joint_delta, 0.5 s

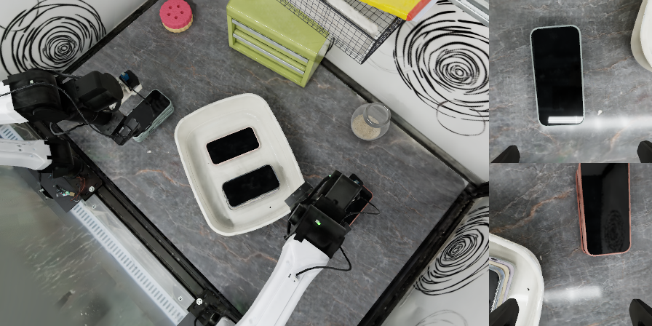R joints 6 92 78 -58 5 11, 355 -277 149, 31 -4 -95, -10 -100 1, 93. L joints -27 60 53 -66 -9 -27, 201 231 148, 33 0 -94, 1 -100 0, 94. Camera 187 -200 902, 18 17 -97, 68 -73 0

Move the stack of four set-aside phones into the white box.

R424516506523452378501 L500500500500500500501
